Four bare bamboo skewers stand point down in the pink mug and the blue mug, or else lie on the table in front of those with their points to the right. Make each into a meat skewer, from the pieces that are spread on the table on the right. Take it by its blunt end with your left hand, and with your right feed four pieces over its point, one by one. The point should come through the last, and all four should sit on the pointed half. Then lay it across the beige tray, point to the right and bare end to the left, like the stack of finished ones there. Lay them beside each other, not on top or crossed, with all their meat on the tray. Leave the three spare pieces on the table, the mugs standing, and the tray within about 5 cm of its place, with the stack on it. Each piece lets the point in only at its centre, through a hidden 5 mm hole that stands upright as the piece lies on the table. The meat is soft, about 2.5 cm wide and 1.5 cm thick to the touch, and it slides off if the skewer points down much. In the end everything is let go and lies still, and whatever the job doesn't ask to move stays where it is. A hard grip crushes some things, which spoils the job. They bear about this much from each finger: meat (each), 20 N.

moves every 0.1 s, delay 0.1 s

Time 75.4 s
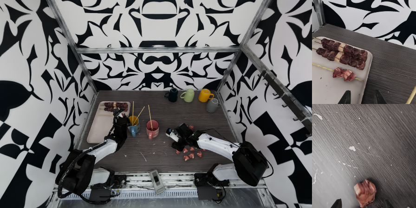C551 R535716338466591522555500583051 L448688378483531594597486522032

L540469493518522516500
L540470493518522515500
L539470494518523515500
L537471495518523515500
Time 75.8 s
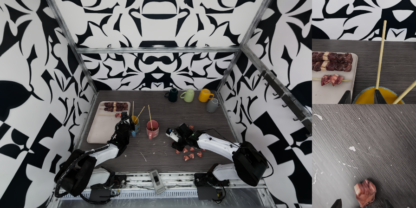C551 R535716338466591522555500583051 L459687374499522598600502500032

L534474496517523515500
L533477497516523515500
L526478498514519511500
L524478498514519510500
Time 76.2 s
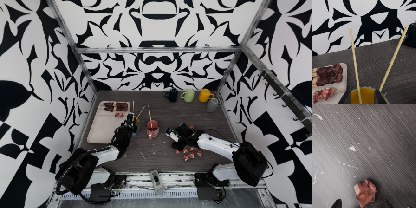C551 R535716338466591522555500583051 L467685372517515597596520480032

L522479498514519510500
L519481499513517509500
L517482499512515508500
L517481500512514506500
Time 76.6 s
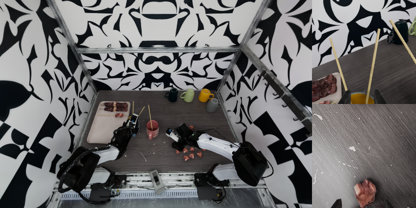C551 R535716338466591522555500583051 L471685372528513595591529469032

L516481500511513505500
L515481502510510503500
L514479504510507501500
L512478505510505499500
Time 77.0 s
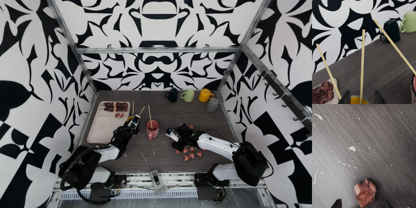C551 R535716338466591522555500583051 L474686371535513593585536462032

L510475505510504498500
L509472505510504497500
L508470505511504497500
L508471505510504497500
